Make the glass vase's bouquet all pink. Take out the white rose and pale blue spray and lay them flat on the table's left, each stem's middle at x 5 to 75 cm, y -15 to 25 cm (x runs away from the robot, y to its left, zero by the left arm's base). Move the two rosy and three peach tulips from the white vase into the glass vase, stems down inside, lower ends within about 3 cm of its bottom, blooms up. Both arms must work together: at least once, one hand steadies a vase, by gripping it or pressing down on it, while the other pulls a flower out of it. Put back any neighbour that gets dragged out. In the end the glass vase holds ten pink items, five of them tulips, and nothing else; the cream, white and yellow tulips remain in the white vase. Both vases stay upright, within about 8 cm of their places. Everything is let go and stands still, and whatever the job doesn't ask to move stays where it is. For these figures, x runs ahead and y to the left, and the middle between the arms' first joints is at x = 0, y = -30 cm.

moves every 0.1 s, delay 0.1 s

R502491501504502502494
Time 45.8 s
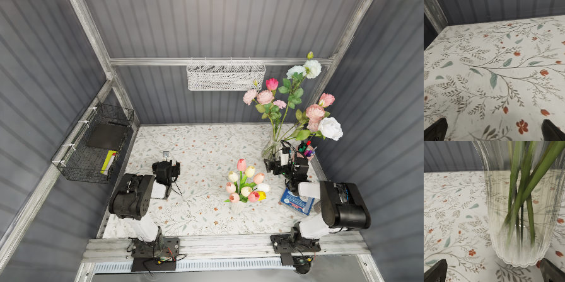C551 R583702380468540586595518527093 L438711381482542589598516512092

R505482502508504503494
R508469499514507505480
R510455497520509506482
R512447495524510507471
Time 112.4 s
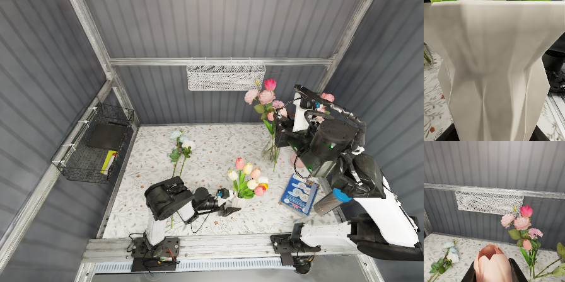C551 R550587345480509598598501520028 L532702320599511509509500400061

L498506497
R495498507500496501490 L499505493499505502490
R490496513500493500490 L499503490499509501490
R493494533500494500490 L496503487498516502490
R494492547500494501490 L494503484498522502490
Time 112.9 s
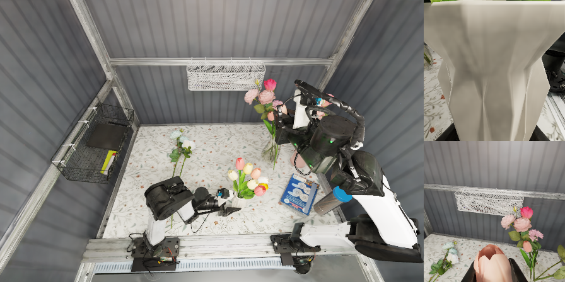C551 R550585350478509597598502522028 L532702320599511506506500400061

R502494561500496501490 L491502483498526502490
R504495565501495501490 L489501482498528502490
R509498565501494501490 L487501483498529501490
R512498563502494500490 L486501484498529500490
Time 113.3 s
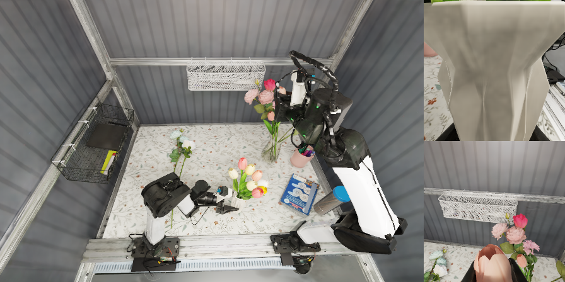C551 R557586373484511598599502516028 L530702320598512486486499401061

R515498560503494501490 L486502486498528500490
R516497558503495501490 L485503487498527499490
R516495555505496503490 L487503489498523499490
R517493552506496504490 L489504492498519498490
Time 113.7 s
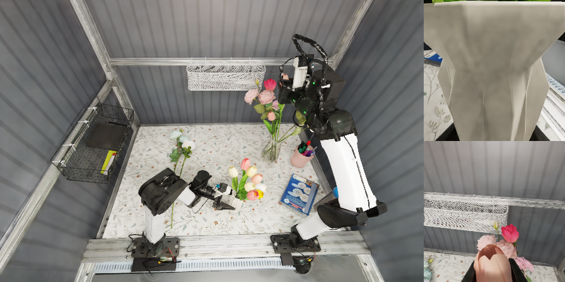C551 R566587394485511598599503515028 L528702320593513465465500406061

R514493541507497506490 L493502496499513498490
R513492533509498508490 L496501500499507499490
R506501518509498507490 L497501500500504499490
R504511510509499506490 L498501500
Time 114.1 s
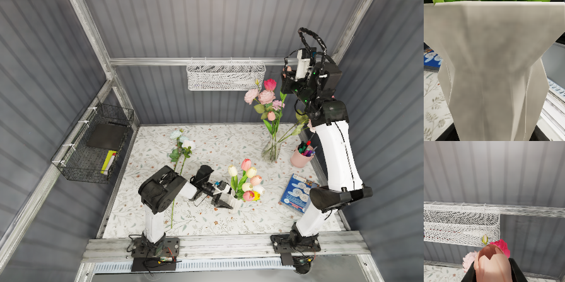C551 R572588407484506599599506515028 L527702320589512457457499410061

R501528503506499503490 L498501500
R501526496507500502490 L498501500
R502522491509500502490
R503521490510500502490
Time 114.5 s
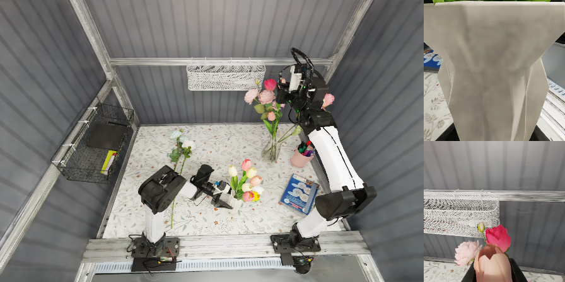C551 R572607409484510598599507515028 L527702320589512456456500410061

R504525491509499502490
R504529492508499502490
R504529493508499501490
R504529492507499501490
